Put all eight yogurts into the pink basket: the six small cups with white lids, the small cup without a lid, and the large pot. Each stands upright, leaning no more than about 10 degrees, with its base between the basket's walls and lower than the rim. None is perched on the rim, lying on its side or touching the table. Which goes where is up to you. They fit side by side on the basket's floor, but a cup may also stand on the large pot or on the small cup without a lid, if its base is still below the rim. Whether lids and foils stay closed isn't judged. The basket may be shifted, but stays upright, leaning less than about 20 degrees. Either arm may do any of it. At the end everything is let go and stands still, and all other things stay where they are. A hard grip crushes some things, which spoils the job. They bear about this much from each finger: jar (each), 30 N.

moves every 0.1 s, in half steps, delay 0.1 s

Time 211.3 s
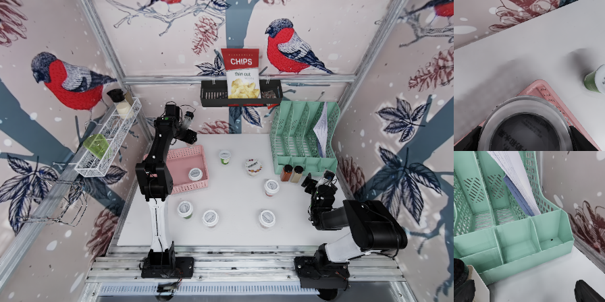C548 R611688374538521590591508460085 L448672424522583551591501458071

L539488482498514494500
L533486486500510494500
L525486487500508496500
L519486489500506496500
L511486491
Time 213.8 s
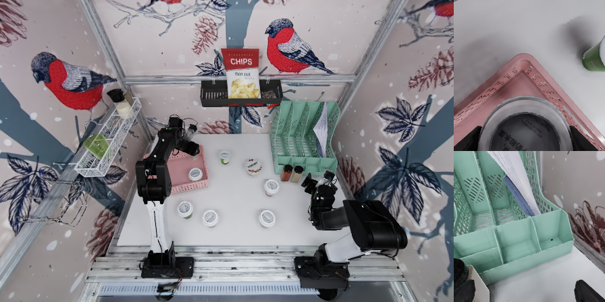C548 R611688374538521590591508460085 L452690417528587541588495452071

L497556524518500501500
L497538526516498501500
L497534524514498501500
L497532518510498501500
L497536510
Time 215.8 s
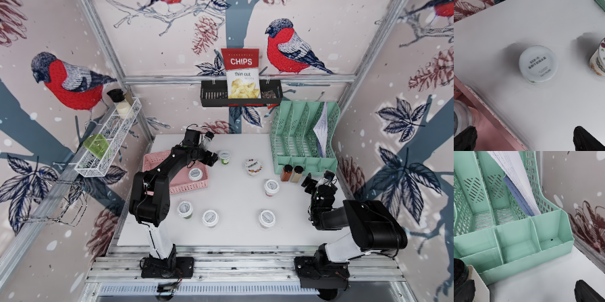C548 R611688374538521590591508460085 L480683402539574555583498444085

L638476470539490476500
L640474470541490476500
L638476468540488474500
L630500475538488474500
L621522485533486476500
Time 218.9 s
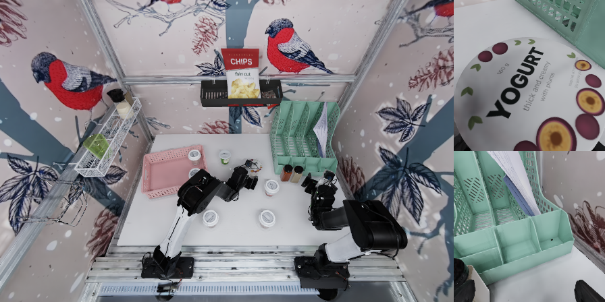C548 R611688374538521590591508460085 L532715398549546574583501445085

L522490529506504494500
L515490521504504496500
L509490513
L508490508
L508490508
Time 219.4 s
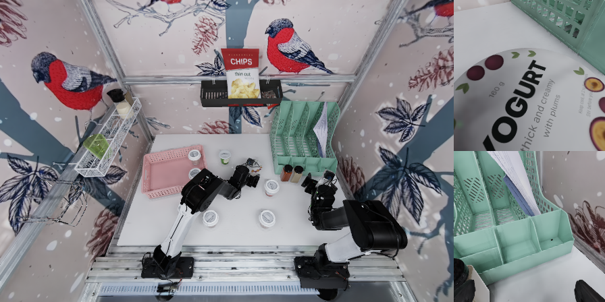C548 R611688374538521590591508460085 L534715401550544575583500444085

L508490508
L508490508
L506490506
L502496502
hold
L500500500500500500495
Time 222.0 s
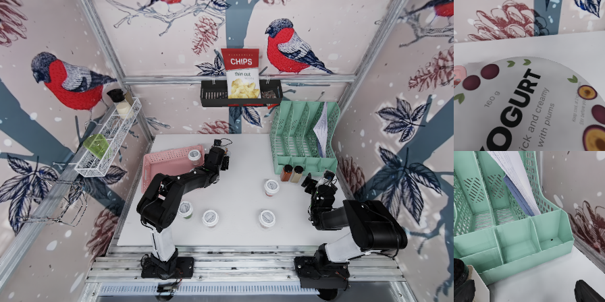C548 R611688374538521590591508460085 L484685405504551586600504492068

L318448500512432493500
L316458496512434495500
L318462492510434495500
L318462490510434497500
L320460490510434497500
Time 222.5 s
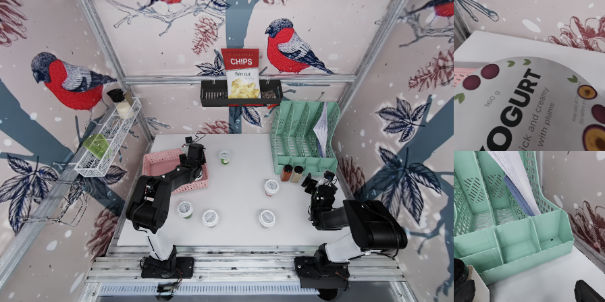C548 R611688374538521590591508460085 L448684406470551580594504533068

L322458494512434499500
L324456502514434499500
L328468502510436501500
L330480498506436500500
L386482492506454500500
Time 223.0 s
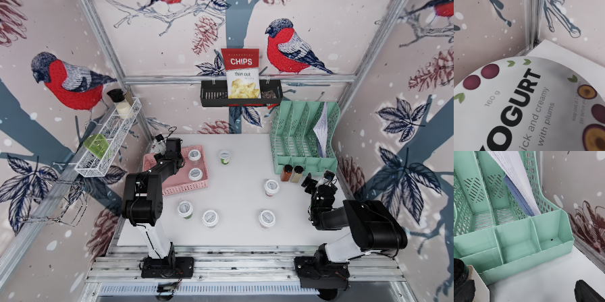C548 R611688374538521590591508460085 L413682407441550563574503567068

L442478491506472502500
L483474489508486502500
L502470498508492502500
L502468500510492503500
L502468500510492503500
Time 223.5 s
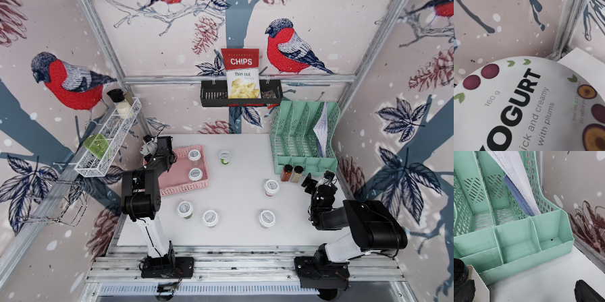C548 R611688374538521590591508460085 L401684405433552554564504576068

L500470500510494503500
L498474500508496502500
L496478498506496502500
L496480500
L498480500
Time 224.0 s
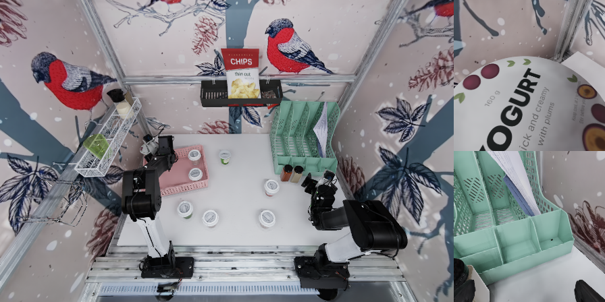C548 R611688374538521590591508460085 L401682405431550552562503578068

L500484500
L502486500
L502490500
L502496500
hold
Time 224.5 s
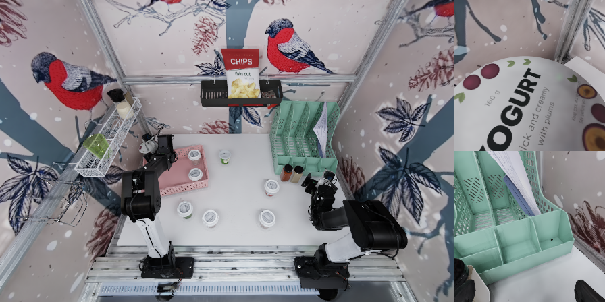C548 R611688374538521590591508460085 L401680405430548553561502579068

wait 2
L500522500
L500542500
L498578496
L498618492
L498644492492502500500
L498654494490502499500
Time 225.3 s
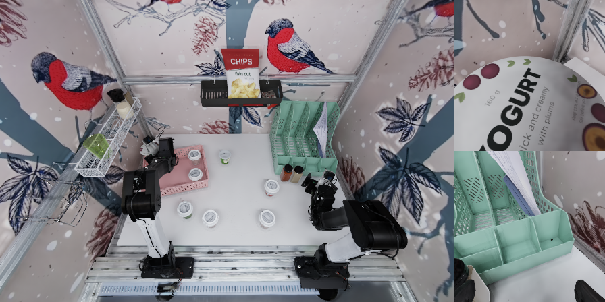C548 R611688374538521590591508460085 L401685405430546555562499579068

L498638494492502500500
L498616498
L498596498
L498586496
L498576492
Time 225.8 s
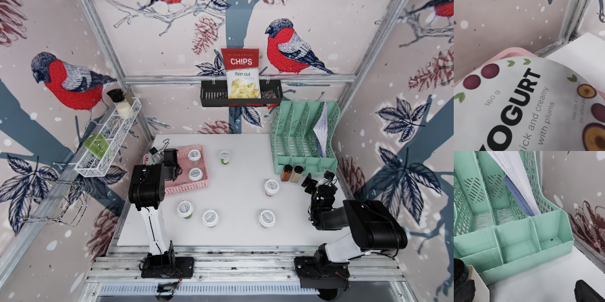C548 R611688374538521590591508460085 L401704406431547555562500579068

L499570490494500500500
L499560486492500500518
L497554484490500499518
L499552482490500497511
L499554480488502497500
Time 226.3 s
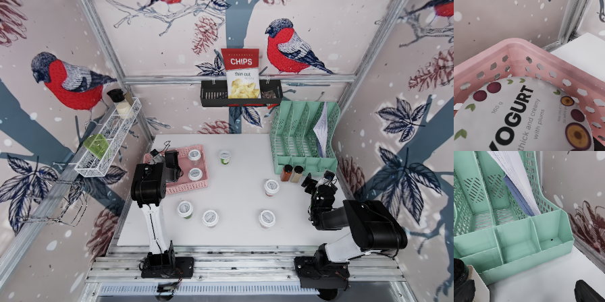C548 R611688374538521590591508460085 L401706407430545556562498579085

L499556480486502497500
L501556480486502497500
L503554482486502497500
L503544484486502497500
L503526490492502498500
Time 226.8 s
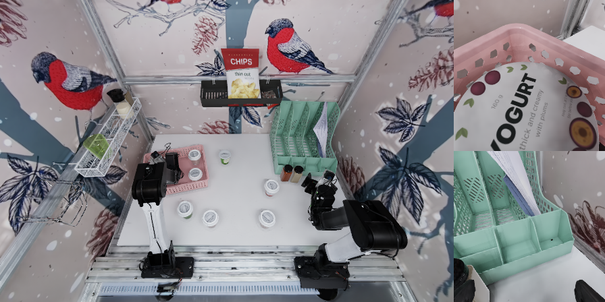C548 R611688374538521590591508460085 L401711405430546555562500579085

L502512496
L502510496
L502508498
L502506496
L500506496
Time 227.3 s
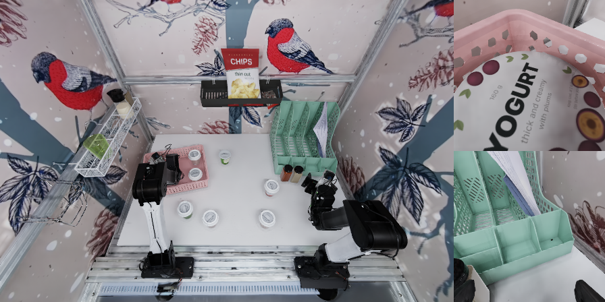C548 R611688374538521590591508460085 L402712405431548555562500578085

L500506496
hold
hold
hold
L515500487
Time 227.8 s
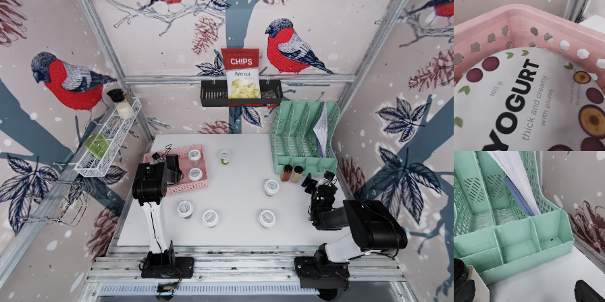C548 R611688374538521590591508460085 L402713404431548554562501578085

L529500476
L542464466
L550426463
L544376466
L527330477506496502500
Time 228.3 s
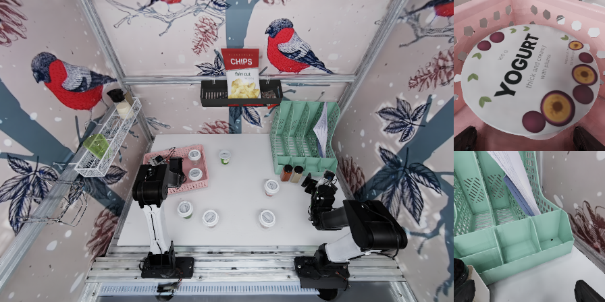C548 R611688374538521590591508460085 L408712399433551554564503577085

L531314480506500502500
L547318479502508500500
L596376469496528496500
L634432459488544493500
L661476453482556491500
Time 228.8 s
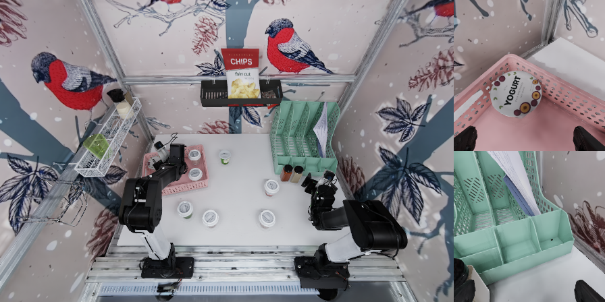C548 R611688374538521590591508460085 L420682396439549561571500571085

L669498449480562491500
L669494451480564491500
L667484455484566491500
L669478457486566493500
L669480457486566493500
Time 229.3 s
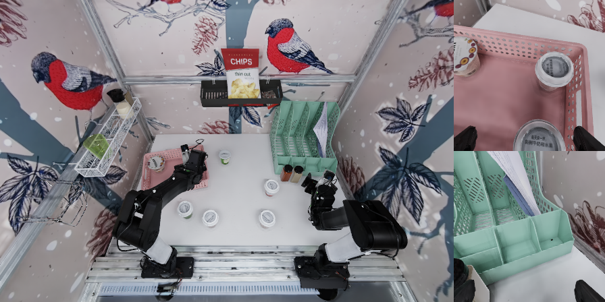C548 R611688374538521590591508460085 L454683388470561573593502536085

L671480456484566495500
L671472460486566495500
L674464466488566495500
L674474466486566497500
L672486462484568501500
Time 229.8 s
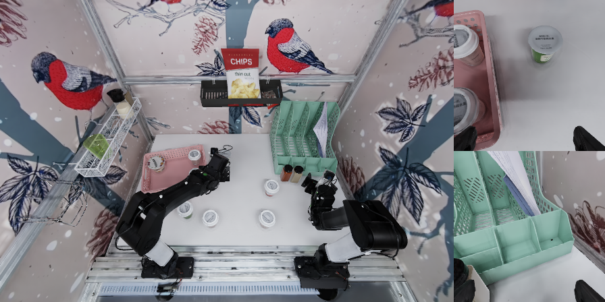C548 R611688374538521590591508460085 L489682379504570571600501493085

L673488458484568503500
L673484456484568505500
L675482454486570505500
L673482452486570507500
L667486449485570509500
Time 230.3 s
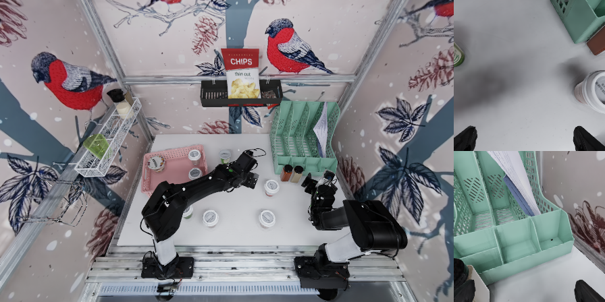C548 R611688374538521590591508460085 L524682372530578555588501452085

L644524460487560509500
L622560469489550509500
L567556478494534508500
L535526488496520504500
L516482495502510496500
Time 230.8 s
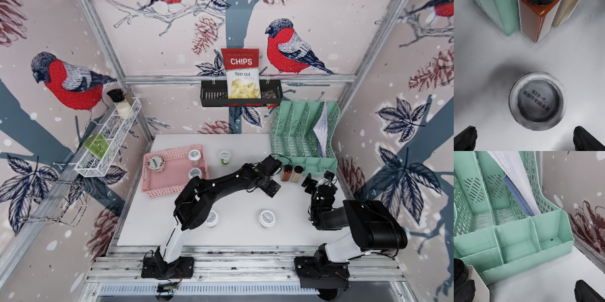C548 R611688374538521590591508460085 L548694367538585536568500427085

L516462503507506490500
L516462505507504490500
L516462505507504490500
L514462505507502490500
L512466505506502492500
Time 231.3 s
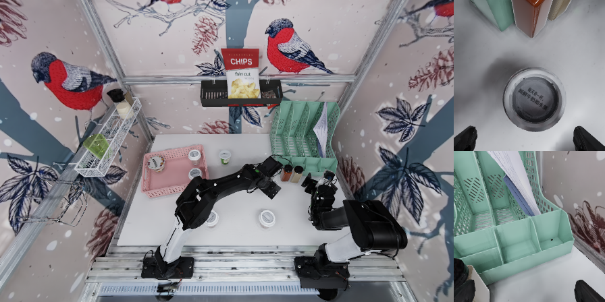C548 R611688374538521590591508460085 L549694366538586534566500425085

L510470505504502494500
L506474502504500494500
L504480500
L500490498
L498502496
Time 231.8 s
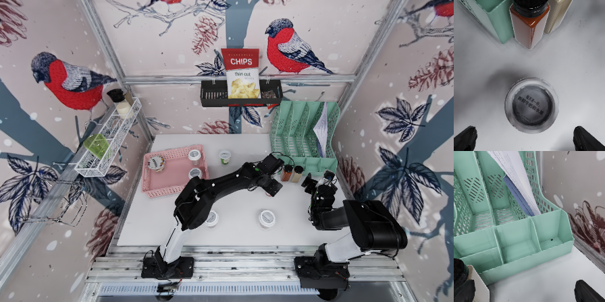C548 R611688374538521590591508460085 L550689367542583536566500425085

L496512496
L496512498
L496512498
L496512498
L496512498
L496512498
L498508498
L500506500
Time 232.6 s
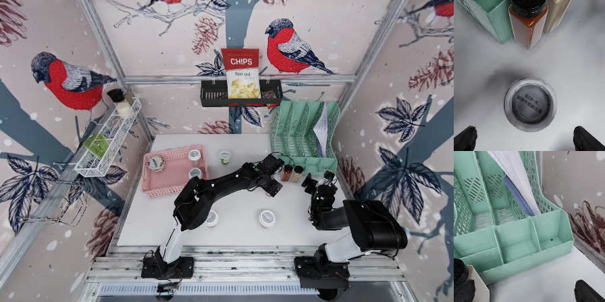C548 R611688374538521590591508460085 L550690367542583536565500424085

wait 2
L506508502
L510514503
L514518505
L518524507
L521542511
L525558517
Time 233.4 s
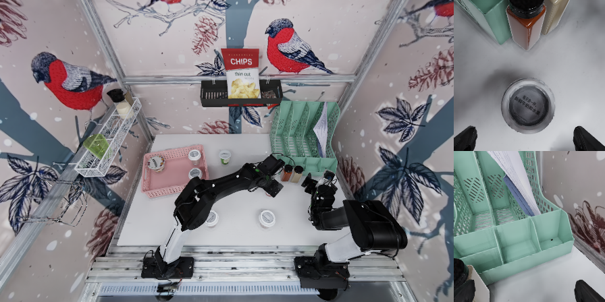C548 R611688374538521590591508460085 L551691366542583536565500424085

L527564520
L527560522
L523544521
L521530519
L517516517
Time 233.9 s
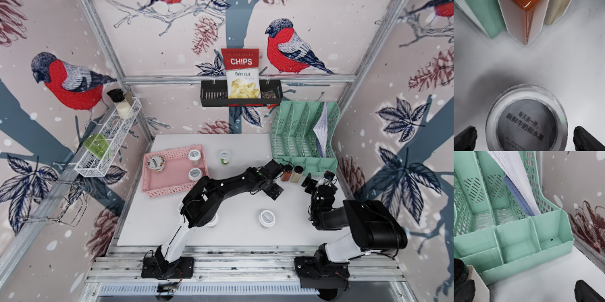C548 R611688374538521590591508460085 L554701368541584535565500424085

L513510513
L511510511500500500495
L507512510500500500495
L508514508500500502494
L504518506498500502494
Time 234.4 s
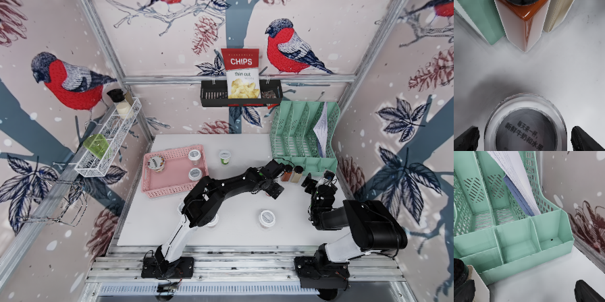C548 R611688374538521590591508460085 L555701369542583536565500424080

L502514506498500502494
L500508504500500502494
L500472502500500500494
L498442500502500500494
L492392502502498498494
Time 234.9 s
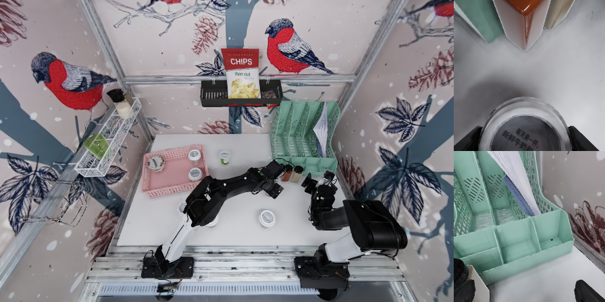C548 R611688374538521590591508460085 L556702369541584535565500424072

L486350503504498496495
L451326513504490494507
L419314519506484494500
L368342533504472496500
L339374549504464496500
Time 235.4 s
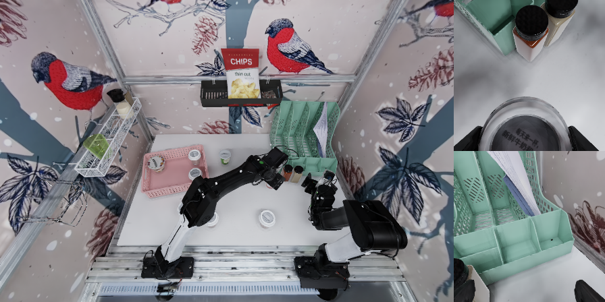C548 R611688374538521590591508460085 L552682372540584537568499427071

L321422554504458498500
L317464552502456502500
L323484550502458502500
L333482555504458498500
L336470559508460496500
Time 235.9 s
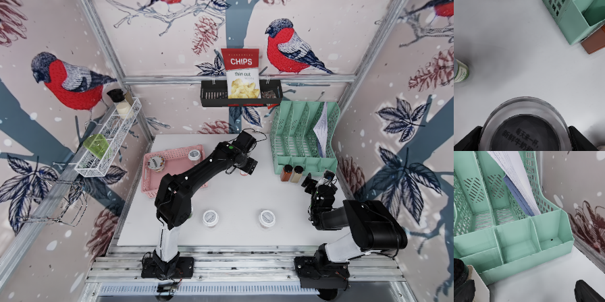C548 R611688374538521590591508460085 L517674383527586544585500447071

L338460561512460495500
L338458559514460495500
L339462557512460497500
L341466555512462497500
L341468555510462499500
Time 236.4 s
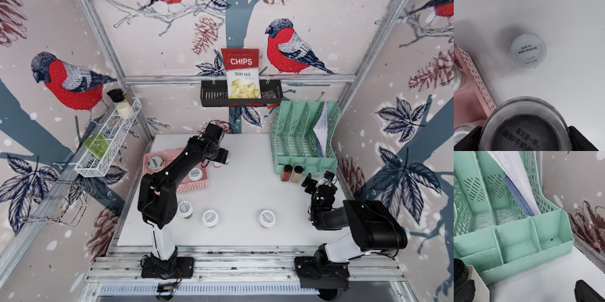C548 R611688374538521590591508460085 L484674396513586549597500474071

L341470553510464499500
L343472553510464499500
L346476559508466500500
L348486562506466500500
L349494558502466500500
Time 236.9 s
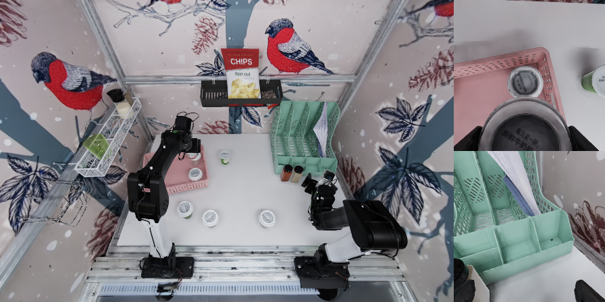C548 R611688374538521590591508460085 L450672407499584554600500503071

L349498552500466502500
L400492530500478502500
L453490511502490500500
L490488493
L508486496
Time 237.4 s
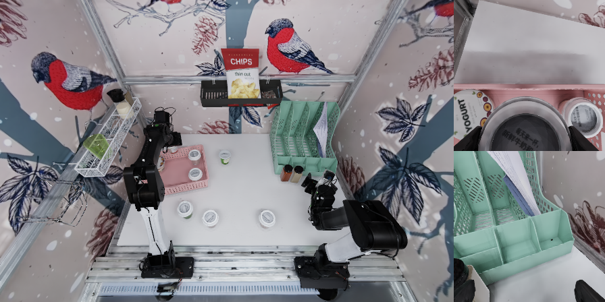C548 R611688374538521590591508460085 L426674416488584552598500521071

L506484496
L506484496
L504484496
L504484498
L502484498
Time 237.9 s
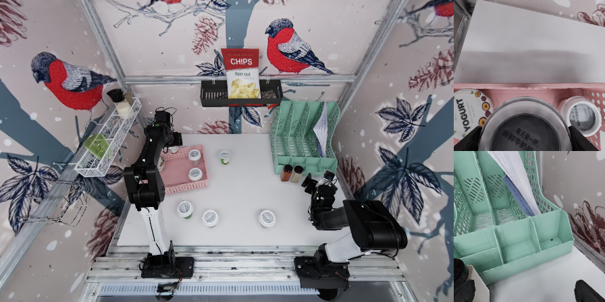C548 R611688374538521590591508460085 L427674416489585552598500521071

L500486496
L500486498
L500486498
L500490498
hold
hold
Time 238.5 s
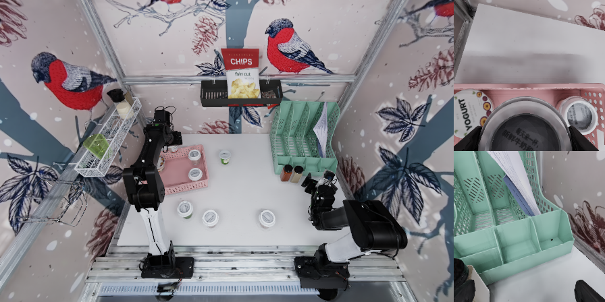C548 R611688374538521590591508460085 L427671416489584554598500521071

L500504500
L500504500
L500504500
L500504500
L500504500
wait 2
L500522500
L498542498
L498570498
L498580504504502500500
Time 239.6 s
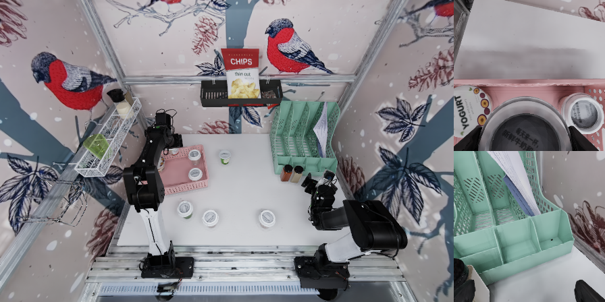C548 R611688374538521590591508460085 L427677414489585551598500521071

L497578512510502503500
L495572520514502503500
L495558526516502503500
L494550530516502501500
L494544530514502501500
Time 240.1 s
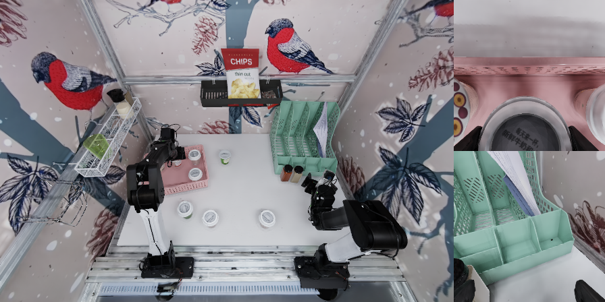C548 R611688374538521590591508460085 L427696411489586549598501520071

L495548526510500503500
L495548520
L495550516
L495544512498500500514
L496538508498500500514
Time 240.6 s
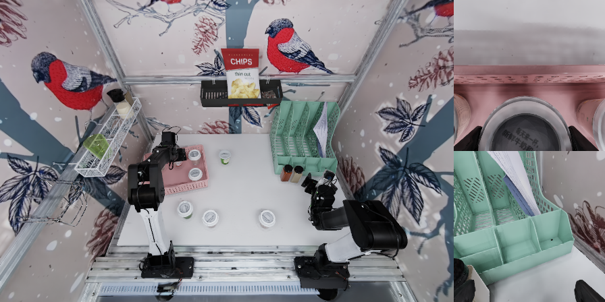C548 R611688374538521590591508460085 L427700413489583555598500520074

L496532506496500500509
L496532502
L496506498492500500500
L496478498492500502500
L505428490492502502500
